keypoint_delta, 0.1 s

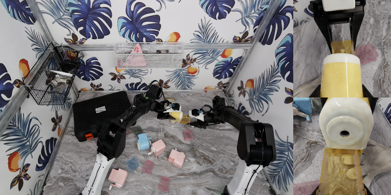R 249 767 520, -80 54 25, 12 -27 96, 46. L 155 723 528, 82 57 1, -21 31 -93, 46. Camera 872, 0 74 67, 100 0 0

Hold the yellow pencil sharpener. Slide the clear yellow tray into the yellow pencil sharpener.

R496487500507487549496510461 L500500500510486543490515457
